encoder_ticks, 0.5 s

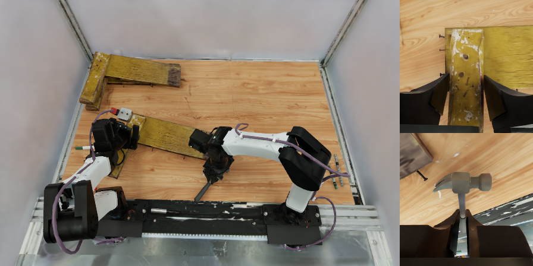R joints 61 101 64 -55 0 96, 117 -25 38, -2 -2 -100, -59 -80 3, 10. L joints 7 62 15 14 17 15, 290 302 56, 83 -18 -53, -26 -96 -6, 58. Camera -179 6 934, 48 2 -88, 3 -100 -1
2737,3196,2779,1425,2048,3143,10,2133,2749,2214,2209,2239,2220,58

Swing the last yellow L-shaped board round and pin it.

2731,3204,2753,1467,2056,3196,0,2132,2756,2207,2155,2197,2235,17
